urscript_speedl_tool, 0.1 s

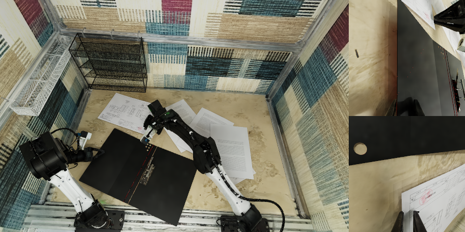R -126 944 565, -55 81 20, -76 -58 30, 11. L -345 942 423, 77 49 42, 62 -73 -28, 18. Camera 967, 2 82 57, 100 -3 0

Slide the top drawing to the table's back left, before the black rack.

speedl(in_tool([0.000, 0.000, 0.000, 0.00, 0.00, 0.00]), a=5) # right
rq_move(186) # right
speedl(in_tool([0.000, 0.000, 0.000, 0.00, 0.00, 0.00]), a=5) # left
rq_move(218) # left
